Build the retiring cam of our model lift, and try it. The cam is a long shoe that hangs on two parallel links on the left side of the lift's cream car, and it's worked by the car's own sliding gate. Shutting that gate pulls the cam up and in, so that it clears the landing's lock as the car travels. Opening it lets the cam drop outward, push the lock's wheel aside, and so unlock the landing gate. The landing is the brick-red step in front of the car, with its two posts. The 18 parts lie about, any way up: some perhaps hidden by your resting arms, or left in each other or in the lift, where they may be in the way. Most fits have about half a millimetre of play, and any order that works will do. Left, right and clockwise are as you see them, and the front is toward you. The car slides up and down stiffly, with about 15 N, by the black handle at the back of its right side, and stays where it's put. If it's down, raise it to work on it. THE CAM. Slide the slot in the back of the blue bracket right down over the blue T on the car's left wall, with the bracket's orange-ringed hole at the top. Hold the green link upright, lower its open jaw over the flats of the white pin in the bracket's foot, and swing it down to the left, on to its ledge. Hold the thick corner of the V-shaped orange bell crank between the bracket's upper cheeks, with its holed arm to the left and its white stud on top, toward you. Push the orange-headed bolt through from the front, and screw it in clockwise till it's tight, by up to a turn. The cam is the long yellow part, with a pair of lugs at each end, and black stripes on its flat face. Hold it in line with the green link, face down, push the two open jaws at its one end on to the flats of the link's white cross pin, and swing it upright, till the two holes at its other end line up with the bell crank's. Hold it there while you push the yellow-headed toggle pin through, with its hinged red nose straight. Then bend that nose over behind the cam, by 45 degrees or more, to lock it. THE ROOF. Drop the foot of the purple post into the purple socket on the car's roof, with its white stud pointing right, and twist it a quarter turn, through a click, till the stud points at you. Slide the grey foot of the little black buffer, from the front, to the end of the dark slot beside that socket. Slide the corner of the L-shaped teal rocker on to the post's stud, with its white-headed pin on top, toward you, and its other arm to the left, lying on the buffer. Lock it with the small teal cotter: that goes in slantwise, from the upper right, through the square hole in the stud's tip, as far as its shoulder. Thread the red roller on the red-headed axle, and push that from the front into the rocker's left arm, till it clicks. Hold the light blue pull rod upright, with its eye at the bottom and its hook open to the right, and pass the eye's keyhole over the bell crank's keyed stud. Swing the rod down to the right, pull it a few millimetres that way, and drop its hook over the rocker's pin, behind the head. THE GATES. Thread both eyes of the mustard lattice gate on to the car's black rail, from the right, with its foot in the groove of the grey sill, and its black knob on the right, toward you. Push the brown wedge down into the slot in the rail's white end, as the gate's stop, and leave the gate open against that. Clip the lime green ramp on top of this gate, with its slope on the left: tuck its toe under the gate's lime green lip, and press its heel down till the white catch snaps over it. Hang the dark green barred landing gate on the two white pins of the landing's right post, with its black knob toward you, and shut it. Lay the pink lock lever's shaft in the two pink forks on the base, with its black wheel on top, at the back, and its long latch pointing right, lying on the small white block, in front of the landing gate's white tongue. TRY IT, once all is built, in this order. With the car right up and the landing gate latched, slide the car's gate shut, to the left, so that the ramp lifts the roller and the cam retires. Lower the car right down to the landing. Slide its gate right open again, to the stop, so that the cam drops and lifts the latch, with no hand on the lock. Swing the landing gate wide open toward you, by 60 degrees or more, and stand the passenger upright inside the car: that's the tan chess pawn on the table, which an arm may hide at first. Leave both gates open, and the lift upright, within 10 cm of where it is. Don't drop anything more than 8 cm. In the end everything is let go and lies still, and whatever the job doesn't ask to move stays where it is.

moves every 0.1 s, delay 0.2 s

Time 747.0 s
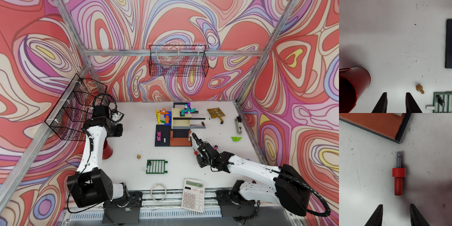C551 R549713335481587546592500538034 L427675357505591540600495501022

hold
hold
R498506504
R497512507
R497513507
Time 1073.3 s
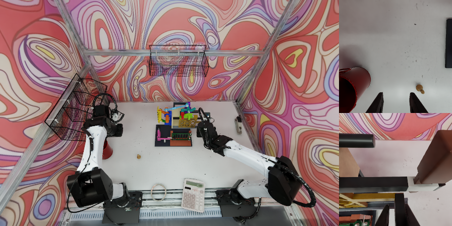C551 R553678373507550586600494495017 L427675358505592540600495500032

R477491500501496506500
R477491500501497506500
R476491499501497505500
R478491499501497505500
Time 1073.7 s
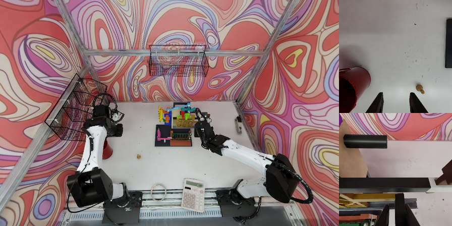C551 R549678373506550586600495497017 L427675358505592540600495500032

R481491499501497505500
R484491499501497504500
R485491500501497504500
R485491500501497504500
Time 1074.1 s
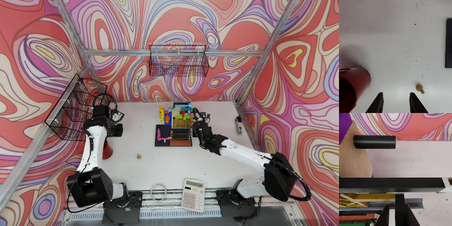C551 R547678373505550586600496497017 L427675358505592540600495500032

R485491499501497504500
R487492500502497504500
R496495500501499503500
R498496501
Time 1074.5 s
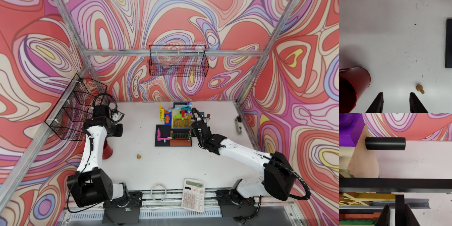C551 R544677373502551586600497499017 L427675358505592540600495500032

R498496501
R498496501
R498496501
R498496501
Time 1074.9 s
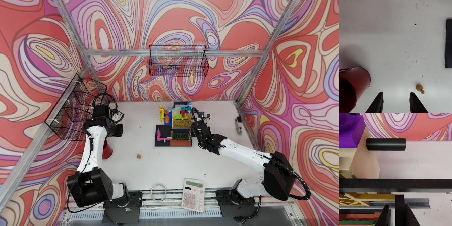C551 R544677373502551586600498499017 L427675358505592540600495500032

R498496501
R498496501
R498497501
R498497501
R498496501
R500497500
R503497500
R503497500
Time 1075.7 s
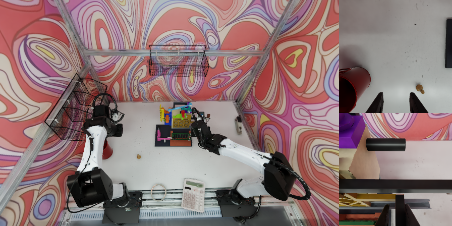C551 R544677373502551586600498499017 L427675358505592540600495500032

R502497500
R503497500
R503497500
R503497500
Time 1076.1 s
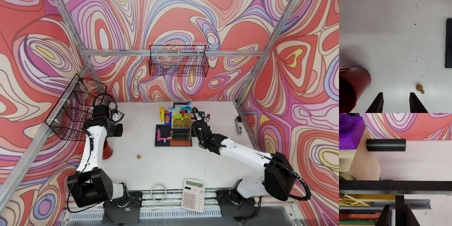C551 R544677373500551586600499500017 L427675358505592540600495500032

R503497499
R502497499
R502498499
R502500499
R502502499
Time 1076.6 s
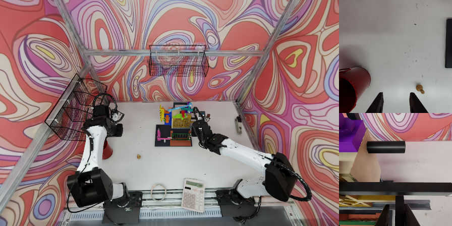C551 R544675373500550586600501500018 L427675358505592540600495500032

R502502499
R502502499
R502502499
R502498492500501499509
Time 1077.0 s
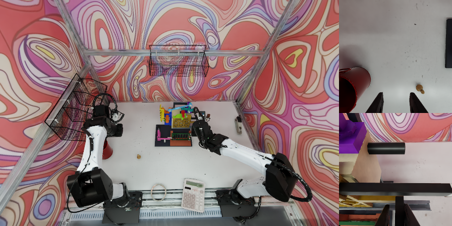C551 R544675373499550587600501500018 L427675358505592540600495500032

R501495487500501499509
R503495483499501498505
R505503487497502497500
R505508487495502496500
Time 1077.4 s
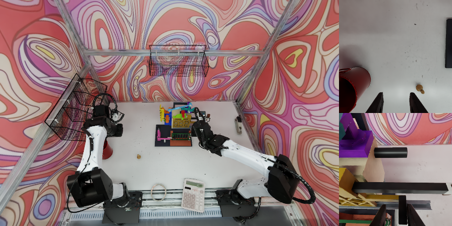C551 R543671371498546589600502501026 L427675358505592540600495500032

R510513489494504495500
R513514489493505494500
R515513488493505494500
R516513488493506493500
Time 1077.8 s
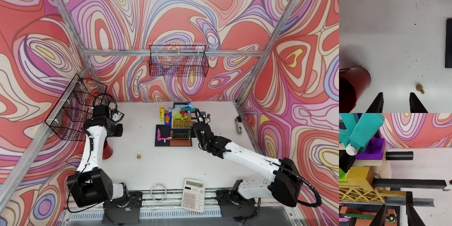C551 R540668368493545589600506505026 L427675358505592540600495500032

R516513488494506493500
R516514490494506492500
R517515493494506492500
R518516496494507492500
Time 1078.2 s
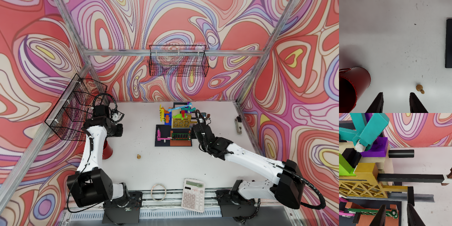C551 R540667365492545589600507506026 L427675358505592540600495500032

R517517497494507492500
R517517497494506492500
R516517497494506492500
R514516497494505492500
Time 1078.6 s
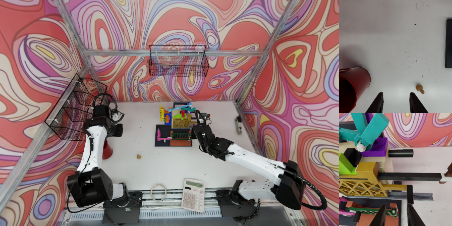C551 R541667365493545589600506505026 L427675358505592540600495500032

R512514498495504494500
R508511499496503495500
R504508500497501497500
R501506500498500498500
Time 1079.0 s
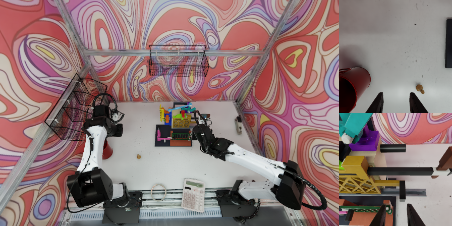C551 R543669364499548588600502501026 L427675358505592540600495500032

R500503501
hold
hold
hold
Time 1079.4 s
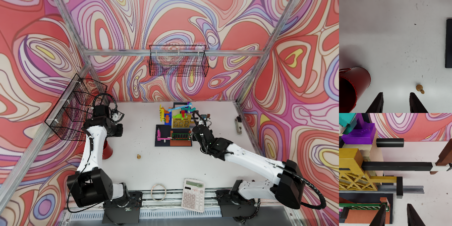C551 R544671364500550587600499500026 L427675358505592540600495500032

hold
R498499500
R501491497500498505524
R504483495500497510524
R508473491501496517512
R511464487502495522500
R510461483503493525500
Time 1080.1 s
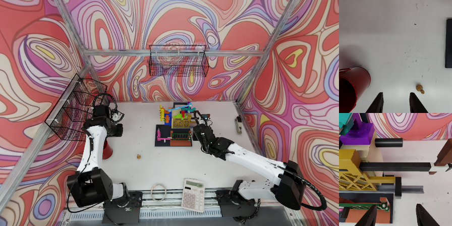C551 R546669364497550586600505501050 L427675358505592540600495500032

R508464481502491525500
R504469481500490525500
R501473482499489524500
R498474486499489524500
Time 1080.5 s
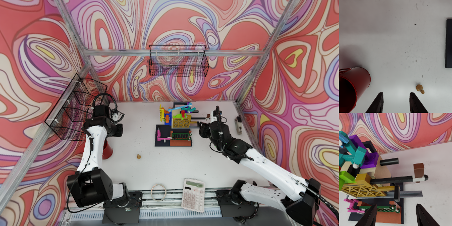C551 R550655361483543589596528505050 L427675358505592540600495500032

R497471488499489525500
R496467494500489526500
R495463499500489528500
R497463508500490528500
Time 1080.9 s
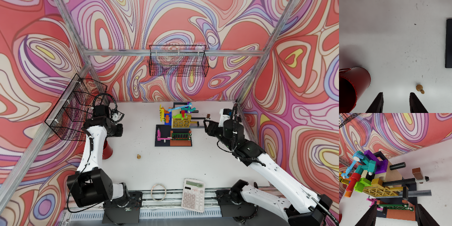C551 R553648359467537587585551510050 L427675358505592540600495500032

R497463516500490529500
R501470525500490527500
R503477529499490525500
R503481526500491521500
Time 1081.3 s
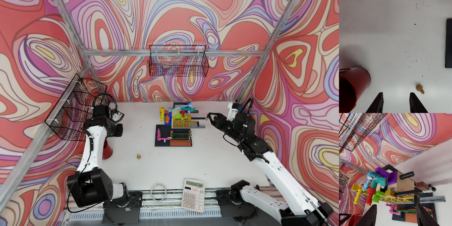C551 R558640366458530586569572509050 L427675358505592540600495500032

R505483524501490520500
R509484524502490519500
R514486526503491518500
R506486517504492513500
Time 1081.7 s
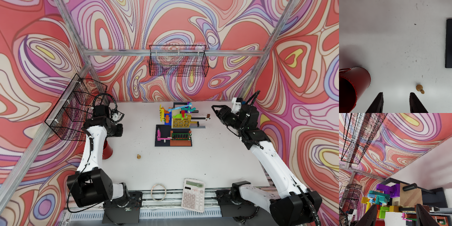C551 R564641377451527583553584504050 L427675358505592540600495500032

R503489515504489514500
R506492518504487515500
R507495519503487514500
R504502518502484515500
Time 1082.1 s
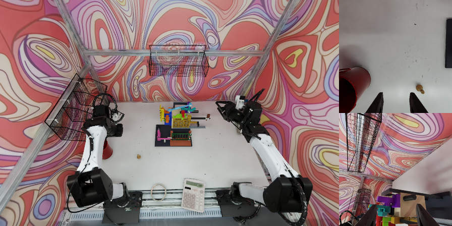C551 R570643385444521580540591504050 L427675358505592540600495500032

R494501513503480515500
R484502510503475515500
R479505507502473514500
R474506501502472513500
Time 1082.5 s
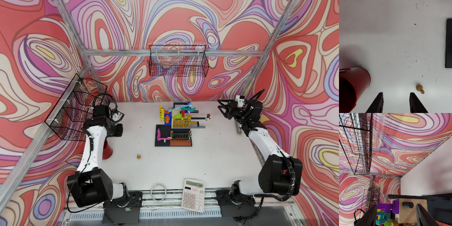C551 R573650393433515572525597502050 L427675358505592540600495500032

R471506497502472512500
R469508492502472510500
R468510490502472508500
R465512486501472507500
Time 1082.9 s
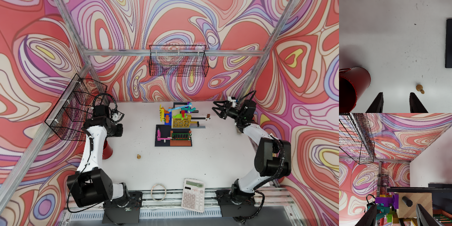C551 R568658396417508555510599501050 L427675358505592540600495500032

R466512485501473505500
R475507486502479503500
R480504486502483502500
R482503487502485502500
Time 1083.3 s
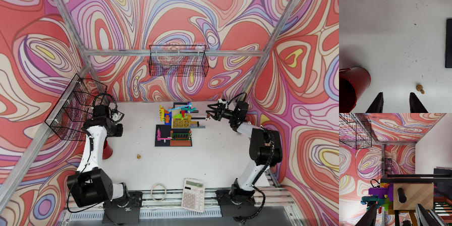C551 R559665394406503535502600499050 L427675358505592540600495500032

R482505489501486501500
R485505491501489501500
R486502492501492500500
R487500493502494500500
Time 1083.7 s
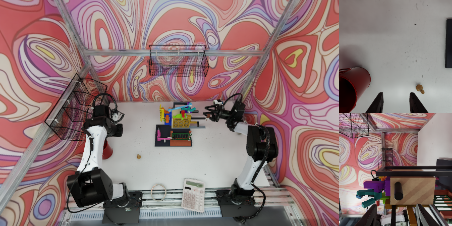C551 R555667392403501525501600499050 L427675358505592540600495500032

R486500494501495500500
R485501495501495500500
R485502496501496500500
R486502496501497500500
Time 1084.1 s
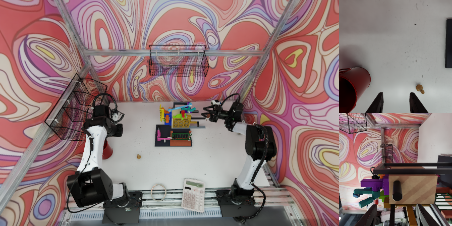C551 R553667391403501522500600499050 L427675358505592540600495500032

R489502497
R492502498
R494502499
R495502499
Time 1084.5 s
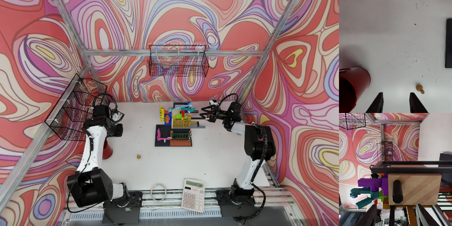C551 R551667390402500520500600500050 L427675358505592540600495500032

R495502499
R495502499
R496502499
R497502499
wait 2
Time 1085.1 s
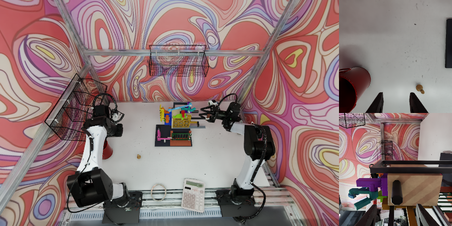C551 R549667390402500519500600500050 L427675358505592540600495500032

hold
R494501501
R489501502
R489501502
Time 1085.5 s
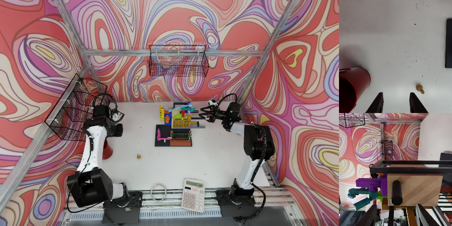C551 R549667390402500519500600501050 L427675358505592540600495500032

R490500503
R492499504
R492499504
R493499503
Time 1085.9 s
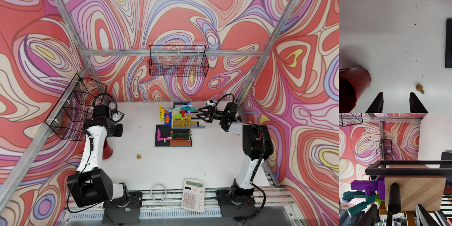C551 R545668390402500518500600500050 L427675358505592540600495500032

R493499504
R494499504
R493498504500500500500
R494499503
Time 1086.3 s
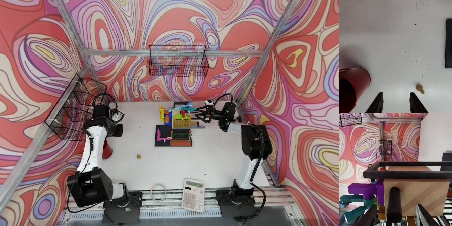C551 R543668391402500519500600500050 L427675358505592540600495500032

R496499503
R499500503
R500499502
R500499502
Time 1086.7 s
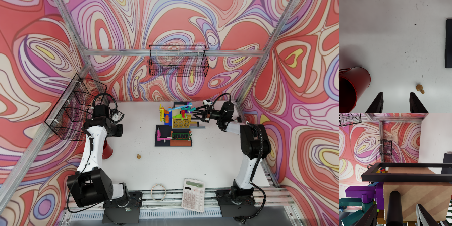C551 R541668391402500518500600500050 L427675358505592540600495500032

R500499502
R500499502
hold
hold
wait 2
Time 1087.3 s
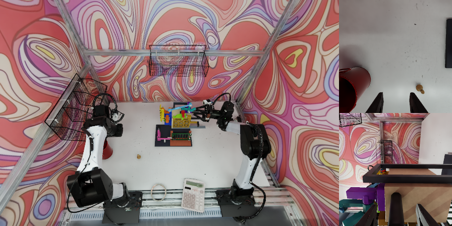C551 R541667391402500518500600500050 L427675358505592540600495500032

hold
hold
R500499500501500500460
R500499500501500500460
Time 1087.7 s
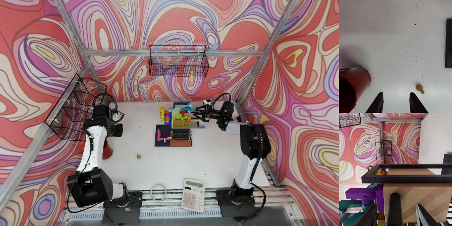C551 R541667392402501518500600499050 L427675358505592540600495500032

R500500500501500500470
R500500500500500500484
R500500500500500500485
R500500500500500500485
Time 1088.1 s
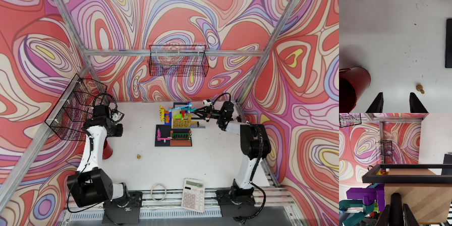C551 R541667392402500518500600500016 L427675358505592540600495500032

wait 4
R500507500
R500514500
R500521500
R500528500
R500535500
R500541500
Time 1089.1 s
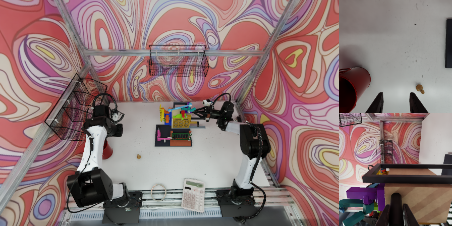C551 R541667392402499518500600501016 L427675358505592540600495500032

R500548500
R500554500496502499490
R500558500495502499490
R501558500495502498490
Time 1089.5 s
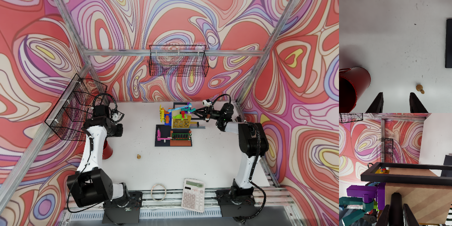C551 R541670391401498516499600505017 L427675358505592540600495500032

R500556499494503498490
R500555499494503498490
R501557499494503499490
R501559499494503499490
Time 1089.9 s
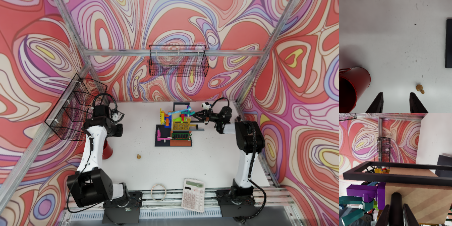C551 R541676391401498516499600506017 L427675358505592540600495500032

R501559499494503499490
R500555499493503498490
R500553499493503498490
R501553499493503499490
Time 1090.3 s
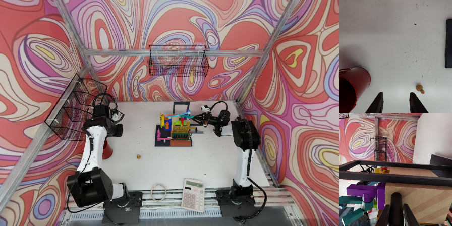C551 R541685391401498515499600506017 L427675358505592540600495500032

R501556499493504499490
R500556499493504499490
R500552498493503499490
R501551498493503499490
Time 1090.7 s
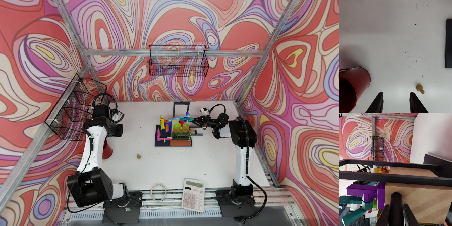C551 R541693391401498515499600506017 L427675358505592540600495500032

R501551498493504499490
R501551498493503499490
R501552498492503498490
R501559498491504498490
